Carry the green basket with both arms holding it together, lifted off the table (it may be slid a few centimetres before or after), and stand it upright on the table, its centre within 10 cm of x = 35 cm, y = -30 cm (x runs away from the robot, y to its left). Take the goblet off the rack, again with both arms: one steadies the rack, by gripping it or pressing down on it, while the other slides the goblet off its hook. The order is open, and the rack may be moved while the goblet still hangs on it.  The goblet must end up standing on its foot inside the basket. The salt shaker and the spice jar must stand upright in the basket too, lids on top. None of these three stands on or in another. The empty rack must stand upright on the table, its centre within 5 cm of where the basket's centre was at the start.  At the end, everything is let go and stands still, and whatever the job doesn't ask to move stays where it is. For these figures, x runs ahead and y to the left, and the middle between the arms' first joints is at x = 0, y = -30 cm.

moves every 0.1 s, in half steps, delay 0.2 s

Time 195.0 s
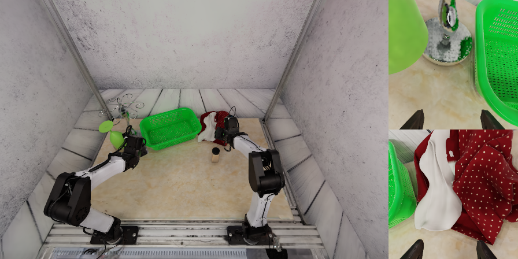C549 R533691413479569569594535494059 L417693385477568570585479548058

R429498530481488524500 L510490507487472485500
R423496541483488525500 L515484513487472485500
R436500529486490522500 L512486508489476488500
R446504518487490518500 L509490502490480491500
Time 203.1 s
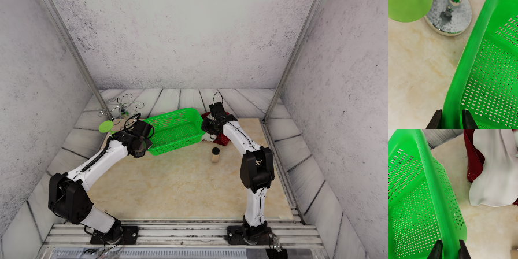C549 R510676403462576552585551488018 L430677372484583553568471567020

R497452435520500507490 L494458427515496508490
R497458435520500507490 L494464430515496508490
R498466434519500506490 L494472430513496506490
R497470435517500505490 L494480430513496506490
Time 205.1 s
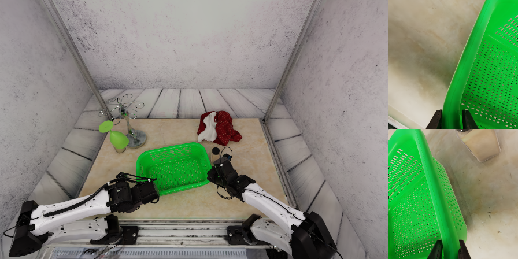C549 R516696345463573557581555481018 L433693322484581556576474560020

R488492519520496499490 L501512511514496496490
R488490519517494499490 L501508511514496496490
R488490519517494499490 L499508510511496497490
R488490516515494498490 L499508507511496497490
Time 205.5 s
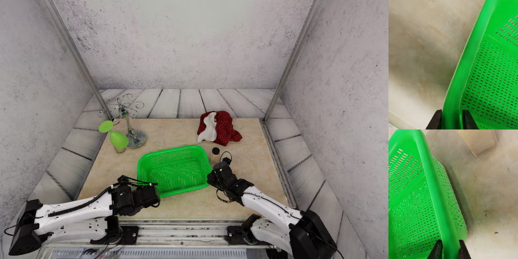C549 R516700344463572558581556481018 L433697322484581557576473559020

R488490516514494499490 L499504507511496497490
R488492513513494498490 L497506506508494497490
R489496512510494498490 L496506504507494498490
R489494512508494497490 L497506503506496497490
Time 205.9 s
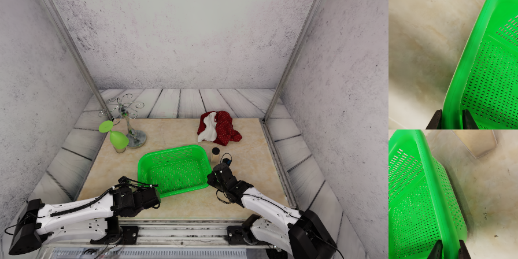C549 R517701344463571560581556482018 L433699323484579559576472558020

R489492509508494497490 L497504503506496497490
R489492509507494495490 L496502502506496497490
R489492509506494497490 L496500502504496498490
R489492509506494497540 L496500502504496498540
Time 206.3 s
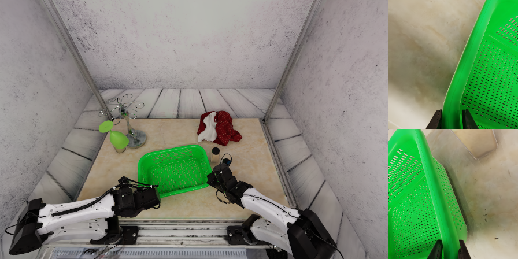C549 R516701345464570561581556483018 L433699323484579559576472558020

R489492509506494497540 L497500500504496498540
R492490509506496500536 L497500500504496498534
R496484513504502504507 L496498502504494496500
R498482511505504507500 L496498504504492496500
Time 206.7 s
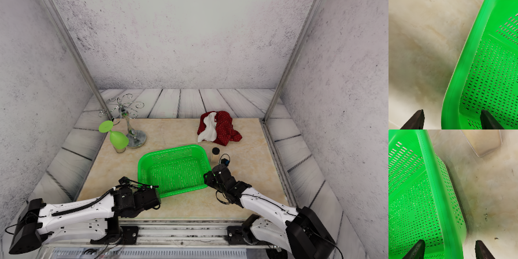C549 R515702344463571560584553488059 L433700323484579560577472557059

R499484510503504506500 L496496504504492496500
R498486509502504504500 L499496504503494497500
R499488507502504504500
R502494504
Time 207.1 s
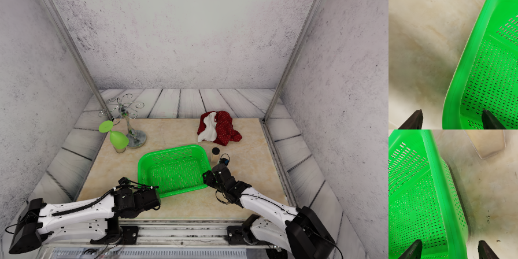C549 R515701345462570561583554489062 L433700323484578560576471558060

hold
hold
hold
hold
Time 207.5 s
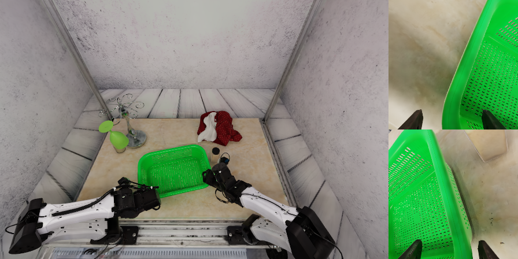C549 R515700346462569562582556488062 L433700323484578560575470559060

R507496493 L500494497
R509490487497500497500 L498490496
R516474477496496496500 L498476490
R524466468494492492500 L501464484
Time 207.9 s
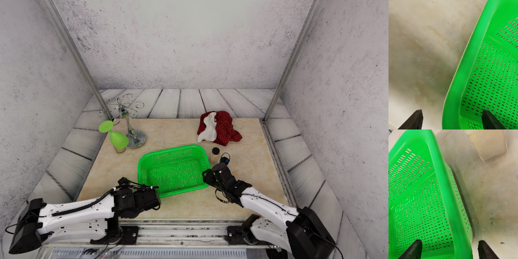C549 R515698346461568563581557488062 L432700323483578560575471559060

R540462477497482489514 L502448486503500503500
R554468485496472486515 L495444487504502504500
R565496502498462479508 L485446502508502510535
R560516511496450475500 L475450515511504515535
